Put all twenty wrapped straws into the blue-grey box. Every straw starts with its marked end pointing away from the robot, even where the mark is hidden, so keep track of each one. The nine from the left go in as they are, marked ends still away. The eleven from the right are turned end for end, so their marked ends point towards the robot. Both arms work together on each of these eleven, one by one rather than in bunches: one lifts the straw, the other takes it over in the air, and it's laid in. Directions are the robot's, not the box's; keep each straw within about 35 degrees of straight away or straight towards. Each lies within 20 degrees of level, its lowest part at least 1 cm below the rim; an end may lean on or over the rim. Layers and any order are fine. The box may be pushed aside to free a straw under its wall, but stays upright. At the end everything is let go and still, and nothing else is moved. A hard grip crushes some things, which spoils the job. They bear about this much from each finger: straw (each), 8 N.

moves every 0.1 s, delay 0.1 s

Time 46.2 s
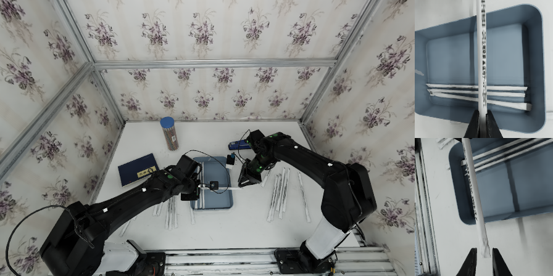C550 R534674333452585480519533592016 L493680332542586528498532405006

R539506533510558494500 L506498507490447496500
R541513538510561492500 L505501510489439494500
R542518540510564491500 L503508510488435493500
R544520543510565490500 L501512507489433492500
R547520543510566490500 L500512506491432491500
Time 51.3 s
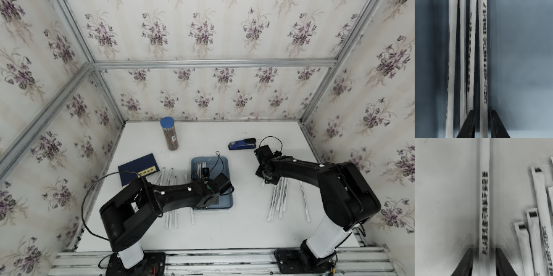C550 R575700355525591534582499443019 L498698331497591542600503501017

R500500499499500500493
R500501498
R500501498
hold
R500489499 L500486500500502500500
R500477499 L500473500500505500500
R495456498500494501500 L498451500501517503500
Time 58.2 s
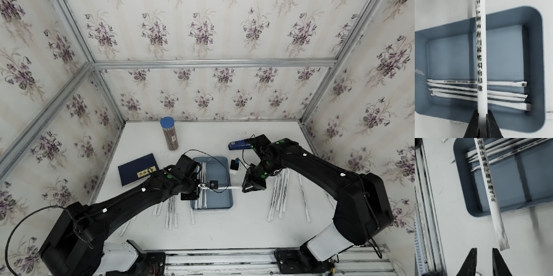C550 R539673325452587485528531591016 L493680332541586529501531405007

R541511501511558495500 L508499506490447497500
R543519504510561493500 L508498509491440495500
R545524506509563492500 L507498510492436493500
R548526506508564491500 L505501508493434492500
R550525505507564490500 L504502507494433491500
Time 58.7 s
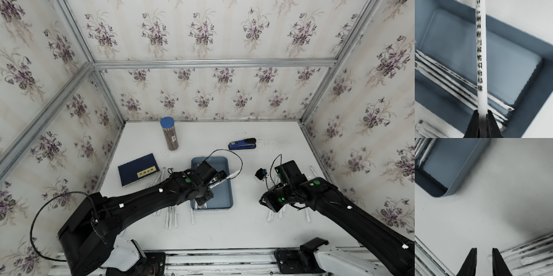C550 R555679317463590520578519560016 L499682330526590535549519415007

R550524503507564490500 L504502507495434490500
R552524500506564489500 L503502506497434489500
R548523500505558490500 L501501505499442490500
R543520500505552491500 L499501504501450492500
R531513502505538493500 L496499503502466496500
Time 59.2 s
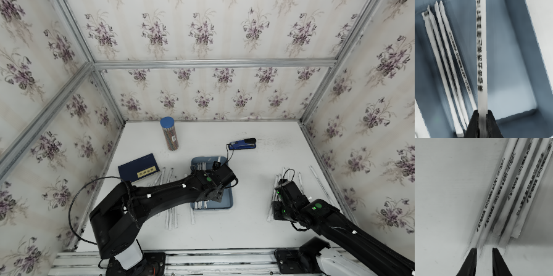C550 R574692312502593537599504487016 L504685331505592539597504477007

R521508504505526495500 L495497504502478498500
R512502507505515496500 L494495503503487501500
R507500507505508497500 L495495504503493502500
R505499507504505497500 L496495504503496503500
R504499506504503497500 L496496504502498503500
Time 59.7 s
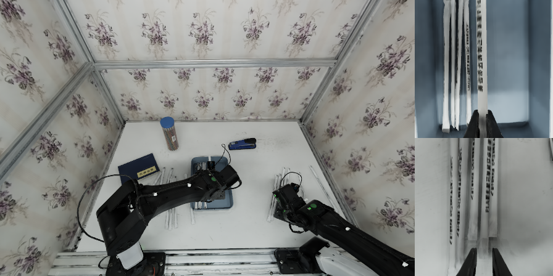C550 R580695311515593535592500462016 L505686331501592540600499500007

R503499505503502497500 L497496503502499503500
R503499505503501497500 L498498501
R503500504502501498500 L498499500
R502500503
hold
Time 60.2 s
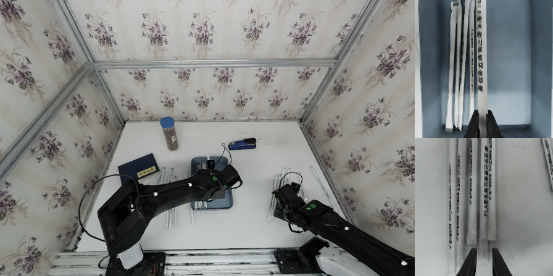C550 R580695312517591537591499460016 L504685331497591542600502502007

hold
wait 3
R499503499 L498515500
R498507498 L496529501
R497511498 L493538500
R497512499 L492540499
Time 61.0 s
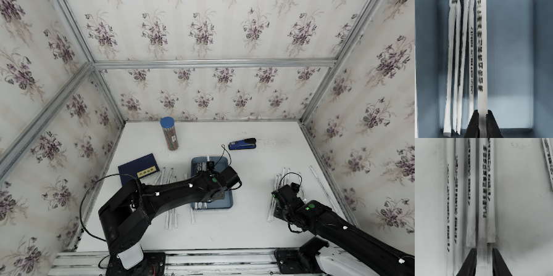C550 R581696312518591537591498459016 L503689331497591542600502502007

R497509501 L496527501
R497506503 L500516503501500497500
R497504502 L501507504501500497500
R498503502 L499506502
R498502501 L496506500
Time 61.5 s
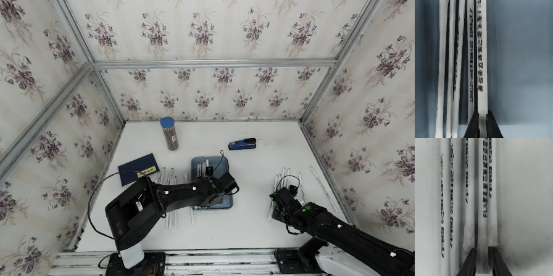C550 R580700311518591537591498459016 L502696331497591542600503502007

R499502500 L495507499
R499502498 L494507498
R499502498 L494507498
R499502498 L495506499
R499502498 L498503499
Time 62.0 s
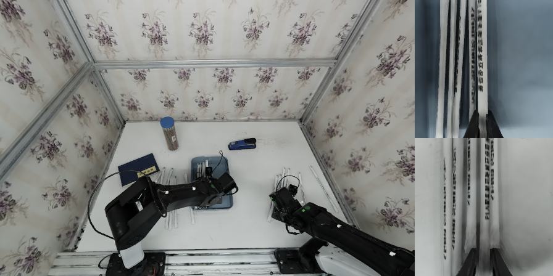C550 R580700312518591538591499459016 L501697331497591542600503502007

R499502498
R499502498
R499502498
R499502498
R499502498
R499501498
R499501498
R500501499 L500500500500500500511
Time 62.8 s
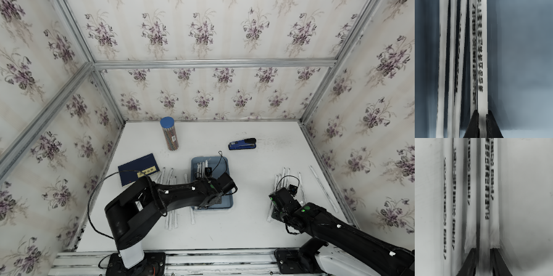C550 R580700312519590538591499459016 L501698331497591542600502502007

R500501499 L500500500500500500511
R500501499499499500492 L500500500500500500506
R500501499499499500492
hold
R502501498
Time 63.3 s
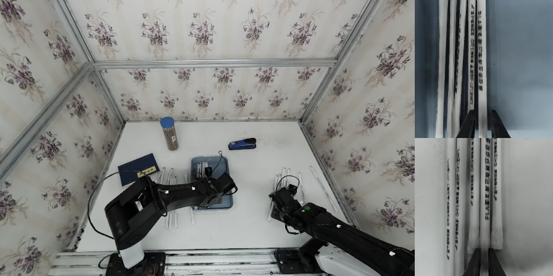C550 R579700313517590539591500459007 L501698331498591542600502502017

R502501498
R502500498
R501488499 L499487500500503501500
R501476500 L499474500500505501500
R495455502499494501500 L496451499501517503500
R487436508502489503500 L496428501502528504500
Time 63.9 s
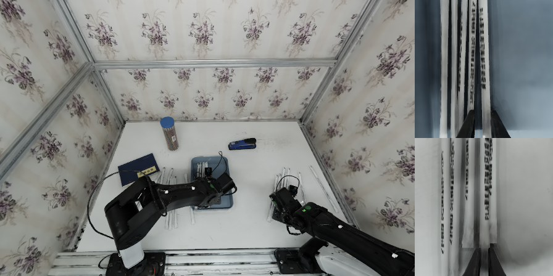C550 R580698311518592535592497461007 L500697330496591540600505498017

R472435515504476506500 L495423502504542505500
R463446513503465506500 L491433500504551508500
R454469512500454507500 L487461495505558512513
R444481515500446509500 L487481493506562513513
R437486521501441512500 L489492493508564511507
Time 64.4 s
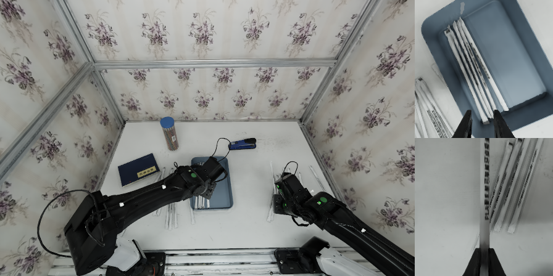C550 R569681314498592538600505494007 L495675332511590542586512451027

R432485526502439514500 L493493495510566508500
R428480530504437517500 L498488498513566504500
R426477531504436519500 L502485499516566501500
R427476530503437520500 L505485499515559498500
R429479526501437519500 L508486498514552496500
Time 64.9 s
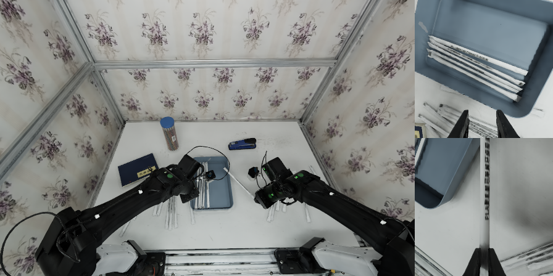C550 R548682321467594512578520560007 L486677331527591532531524408030

R435481520498440516500 L511486498511537495500
R441483513497443514500 L513486497509525495500
R453484504497453511500 L513486498507515495500
R467486496496463509500 L511486499505509494500
R482487492497477506500 L513491501504506494500
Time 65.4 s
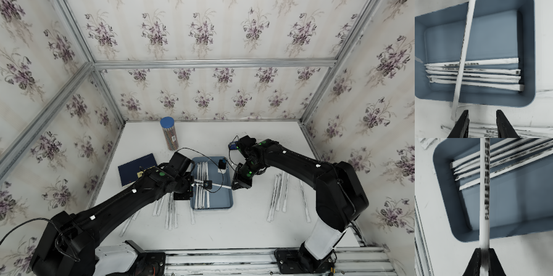C550 R526681332457588481522531593007 L486676331538589526497529404030

R490488493498487505500 L515495503504504494500
R493489494498493504500 L518502505503502496500
R493490497499496504500 L519508506502501497500
R491490500500497504500 L518510506501501497500
R491491501500498504500 L514509506
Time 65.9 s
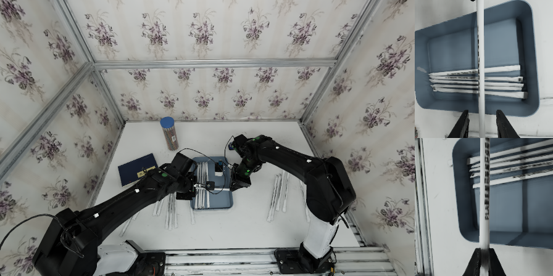C550 R525680330459587472508534594007 L489677331542587527494532405030

R492492501500499504500 L510503506501499497500
R495496500 L508499504501499498500
R498499499 L506499503
L506499502
L505499502
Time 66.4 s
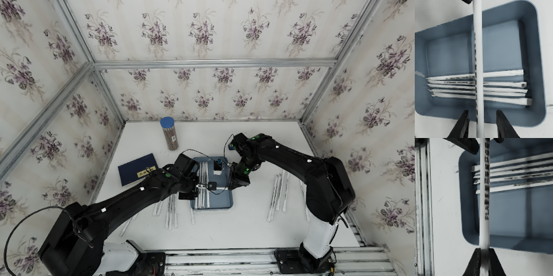C550 R523678330456585471505534594007 L491679332543587526493532406030

L505498502
L504498502
L503498502
L502498502
L502498502
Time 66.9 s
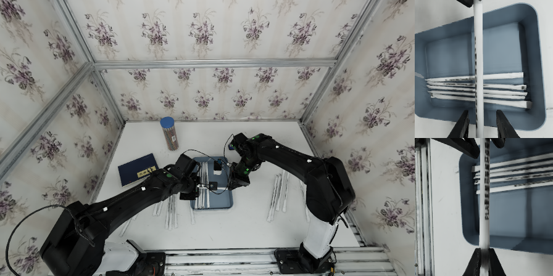C550 R523678330456585471505534594007 L492680332543586526494532405030

L501498502
L501498502
L501498502
L501497501
L501498501
hold
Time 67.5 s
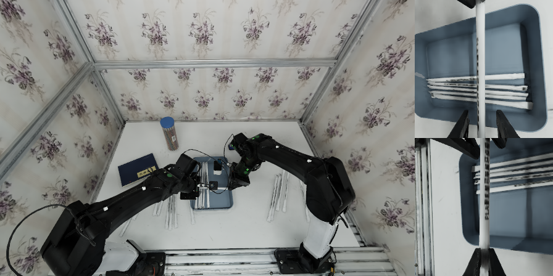C550 R523678330456585471505534594007 L493680333543586527494532405030

hold
hold
L500499500500500499478
L500499500500500499478
L500499500500500500490
hold
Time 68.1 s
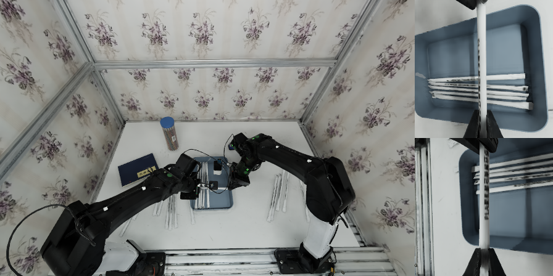C550 R523678330456585471505534594007 L493679333543586527494532406007

hold
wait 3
R500500500500500499510
R500500500500500499510
R500500500500500499506
hold
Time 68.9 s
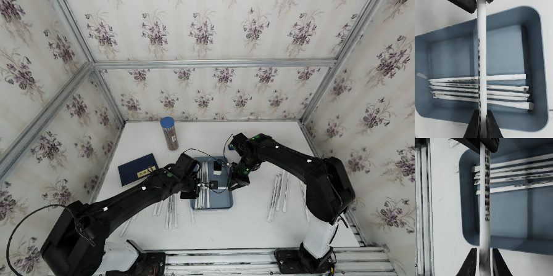C550 R523678330456585471505534594016 L493679333543586527495533406007

L499501499
L499501499
R507496502
R512493503
R523488504501502500500
R532484505502503500500
R539484505504513500500 L500501500500497500500
R541484501506521500500 L501501500499495500500
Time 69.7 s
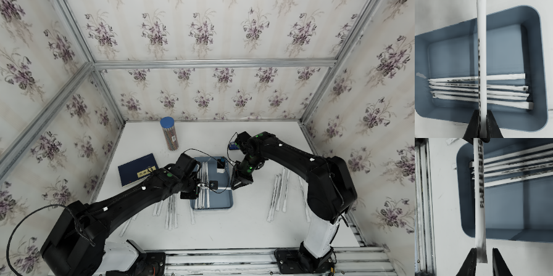C550 R528676332455585472509535593016 L493679333543586527495532406007

R545489498508534498500 L504501503497483499500
R545493503511545497500 L507501507495472499500
R548502508512553496500 L510501511492458498500
R549509513513558495500 L511502516490447497500
R550517517512560493500 L509506517489440496500
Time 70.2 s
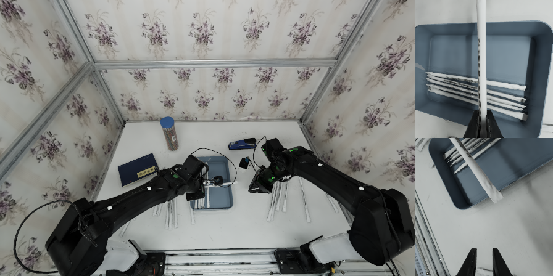C550 R546675327453589500551527582016 L497679333537587532518527405007

R552521520511562492500 L506509517489436494500
R554522521511563491500 L504511516490434493500
R557522520511564490500 L503511515492433492500
R559521519510564489500 L503511515494434491500
R560521518509564488500 L503511513495434491500
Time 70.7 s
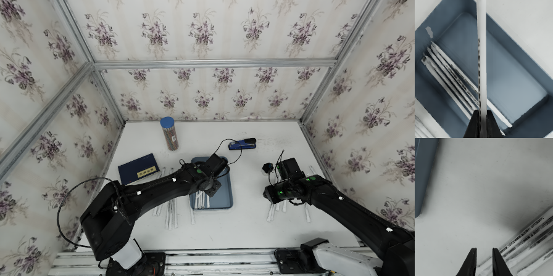C550 R565686326479593530595512528016 L504681338517590539579511439007

R555519516508558489500 L500510511497443492500
R550519513507551490500 L497510509499451494500
R538513510507538492500 L492508504500466497500
R528507509507526494500 L491507503501477500500
R518500508507516496500 L491505501501487502500
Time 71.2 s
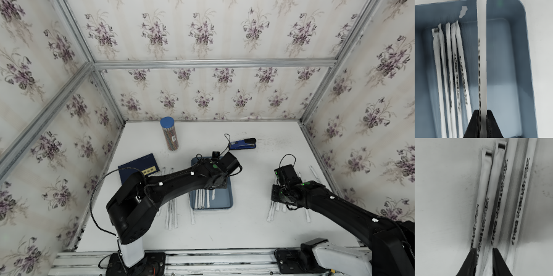C550 R579695328509594533596500474016 L509683341504591541600500490007

R513498507506510497500 L493505502501492503500
R511499505505507497500 L493505502501496504500
R510499504505505498500 L494505502501497505500
R509499504504504498500 L494504501501499504500
R509499503504503498500 L496502501501499503500
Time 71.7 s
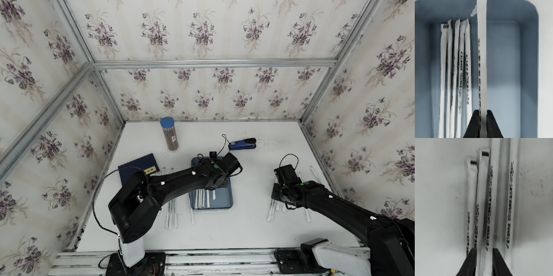C550 R582695329515593535593499463016 L507684341500591541600500502007

R507498503503503498500 L498500500
R505498502503502498500
R502497502
R501498501
hold
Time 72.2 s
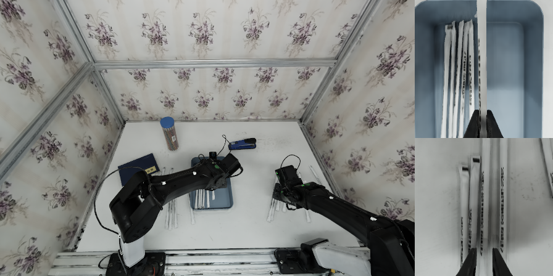C550 R584695329518591537592498460016 L507684342498591542600502502007

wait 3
R499504500 L497516500
R500507500499501501500 L494531500
R500512500 L492540499
R499515500 L492540499
R499515499 L497526502
